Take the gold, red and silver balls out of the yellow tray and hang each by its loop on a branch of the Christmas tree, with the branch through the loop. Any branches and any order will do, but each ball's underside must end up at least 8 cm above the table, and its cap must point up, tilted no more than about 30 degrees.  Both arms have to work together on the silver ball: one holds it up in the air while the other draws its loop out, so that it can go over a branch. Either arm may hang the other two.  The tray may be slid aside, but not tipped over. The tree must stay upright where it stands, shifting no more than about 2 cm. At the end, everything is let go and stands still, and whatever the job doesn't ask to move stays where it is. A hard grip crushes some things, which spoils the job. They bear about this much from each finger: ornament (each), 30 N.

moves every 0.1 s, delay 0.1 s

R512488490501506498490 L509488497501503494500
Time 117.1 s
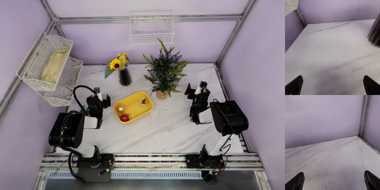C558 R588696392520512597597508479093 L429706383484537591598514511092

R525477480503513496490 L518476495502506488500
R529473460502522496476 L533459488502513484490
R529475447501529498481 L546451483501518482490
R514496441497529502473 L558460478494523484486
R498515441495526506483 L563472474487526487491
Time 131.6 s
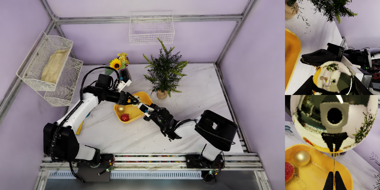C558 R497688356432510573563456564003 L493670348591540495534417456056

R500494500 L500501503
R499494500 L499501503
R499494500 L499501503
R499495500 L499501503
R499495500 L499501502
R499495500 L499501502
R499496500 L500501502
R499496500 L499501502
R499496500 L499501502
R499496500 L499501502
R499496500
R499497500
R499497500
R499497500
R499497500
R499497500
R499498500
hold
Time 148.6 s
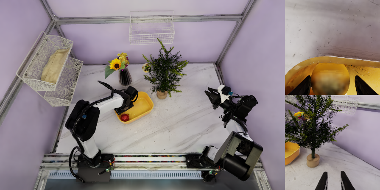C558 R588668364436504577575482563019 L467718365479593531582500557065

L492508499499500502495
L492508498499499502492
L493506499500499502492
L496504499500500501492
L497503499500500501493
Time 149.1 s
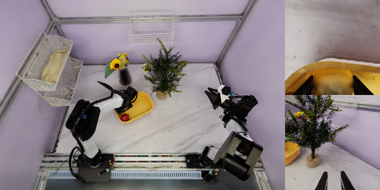C558 R588668364436504577575482563019 L465720365478592531582501557056

L498503498499500501495
L498503498499500501495
L505485495499500501506
L512467492
L518450489499499500500
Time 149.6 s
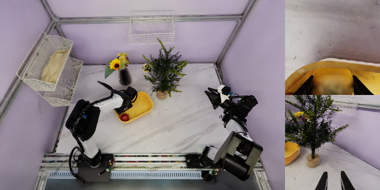C558 R588668364436504577575482563019 L465719364476592530582503557056

L524436490501499497500
L520431480494497485500
L512431468486496475500
L508429462480495460500
L507428462478494451500
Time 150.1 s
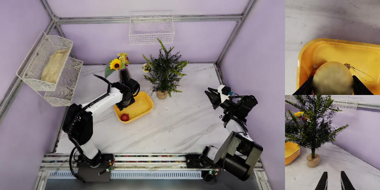C558 R588668364436504577575482563019 L471697361492597523580493559056

L512426468479494446500
L520423474481495444500
L532420487484497442500
L540416498486498441500
L548418510486497443500
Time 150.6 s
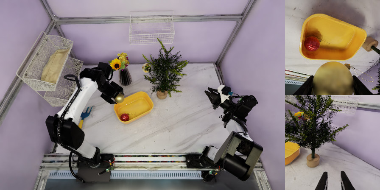C558 R588668364436504577575482563019 L470675359543590508559466573056

L552423517484496446500
L552438521487497454500
L549448523491497460500
L544470514494499472500
L542487508497502481500
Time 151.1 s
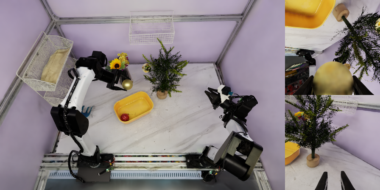C558 R588668364436504577575482563019 L485657370582558503530454584056

L533492500498503487500
L523490498499503490500
L513483499500502491500
L510482497501502492500
L510483496500503492500
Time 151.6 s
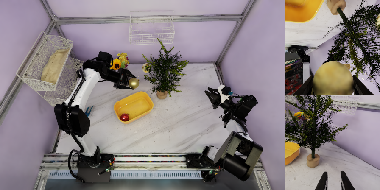C558 R588668364436504577575482563019 L491660371584554501528454584056

L510484495500503493500
L508485495500503494500
L506488497501502495500
L504490497501502497500
L503493498
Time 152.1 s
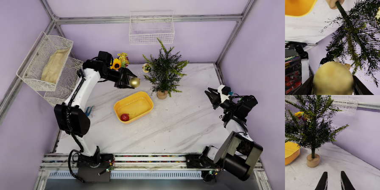C558 R588668364436504577575482563019 L492657370587549499527454585056

L501495499
hold
L499503498
L499504499
L499503499
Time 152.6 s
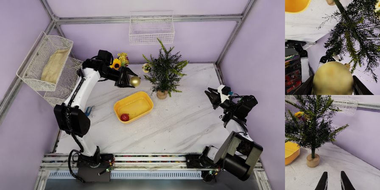C558 R588668364436504577575482563019 L493655370588548499527452584056

L499503500
L500503500
L500502501
L500502501
L500502501
L500502501
L504506501
L509509501501499500500
L509512502
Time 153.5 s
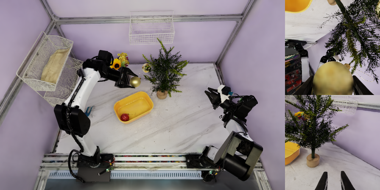C558 R588668364436504577575482563019 L494656369588548498528453584056

L507510503
L504503505503498500500
L503501506503498500500
L503503504502498500500
L503505503
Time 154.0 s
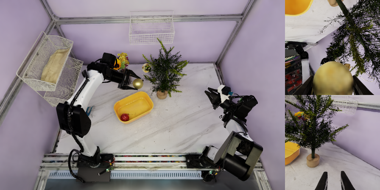C558 R588668364436504577575482563019 L497660370588548497528453584056

L503507503
L503505504
L503505504
L503506504
L505509505502498500500
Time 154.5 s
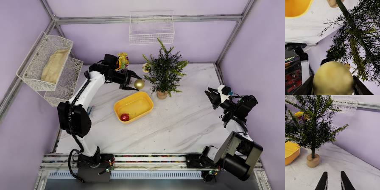C558 R588668364436504577575482563019 L498663370588548498528453584056

L506510506
L507510509505498498500
L508509511508499495500
L508510512511499494500
L508507511513500492500
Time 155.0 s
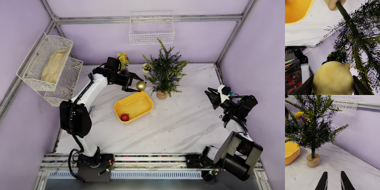C558 R588668364436504577575482563019 L501669372588547499527450582056

L509502510514500491500
L509498509515501490500
L509496508515501489500
L508496507515501490500
L508497506515501490500
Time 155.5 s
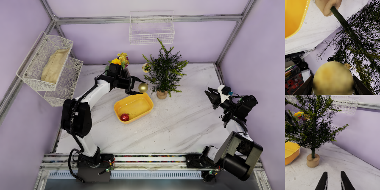C558 R588668364436504577575482563019 L504677374592539503524439576056

L508496507515501490500
L508497507515501489500
L508497507515502489500
L508504506512502491500
L507511504508502492500
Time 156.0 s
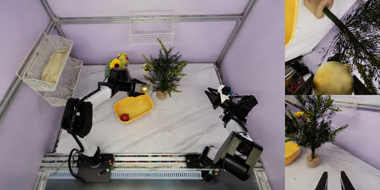C558 R588668364436504577575482563019 L506681376595530506518428567056

L505508502506501494500
L503501501504501495500
L502493501504501496500
L501492501504501497500
L501494500503500498500
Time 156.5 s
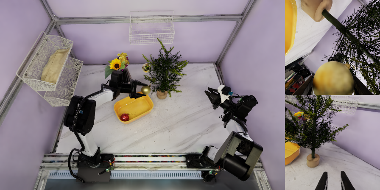C558 R588668364436504577575482563019 L507684376596526506516426565056

L501495500502500498500
L501496500
L500497499
L500498499
hold
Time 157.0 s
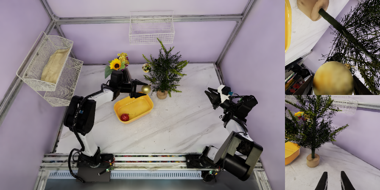C558 R588668364436504577575482563019 L508683376597525507515424564056

hold
hold
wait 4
L500498500500500500514
L500498500500500500509
L498497500
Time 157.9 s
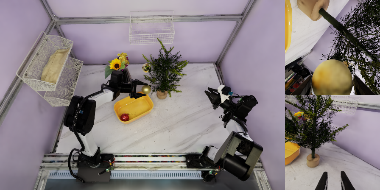C558 R588668364436504577575482563019 L508683376597525506515424564064

L496497500
L479495496500501501500
L463492493499502501500
L462491482505504503500
L469492472512507504500
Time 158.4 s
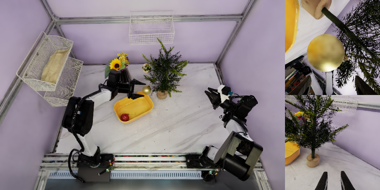C558 R588668364436504577575482563019 L500681375597525506516424564065

L492502449516513507500
L508513432518517510500
L511522426518521514500
L508526429518523517500
L494527446518525520500
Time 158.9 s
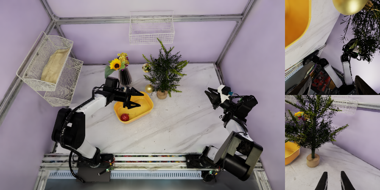C558 R588668364436504577575482563019 L501682352594534491534415540065

L483529455517527523500
L474527472517529526500
L468526485518531528500
L460531494518534533500
L452534497518536537500
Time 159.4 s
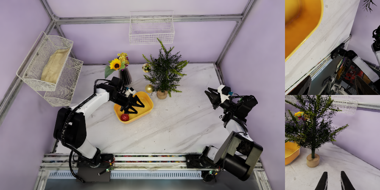C558 R588668364436504577575482563019 L497687345579558478560420506065

L448532499519538539500
L446530500518539539500
L445528500517540540500
L445527501516540541500
L450524499514537537500
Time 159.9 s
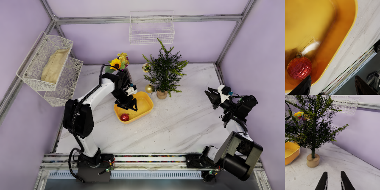C558 R588668364436504577575482563019 L482698350534591477578460452065

L456521499513534534500
L467515499507523525500
L474510497502514518500
L481506498500507511500
L485505496498504508500
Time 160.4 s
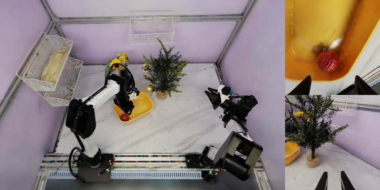C558 R588668364436504577575482563019 L475702351506599486568486428065

L487504495497503507500
L489503495497502506500
L490503495497501505500
L493503495496501504500
L496503496497500503500
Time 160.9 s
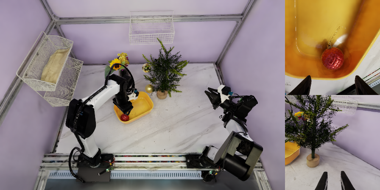C558 R588668364436504577575482563019 L473702350501599486567489426065

L498502497
hold
hold
hold
hold
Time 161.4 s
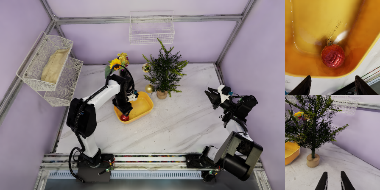C558 R588668364436504577575482563019 L471703349499599483567488426065

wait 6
L501511500500501500500
L500523498499501501500
L499533496498502502500
L498539495498502502500
L500538497
L501535498
L502528500
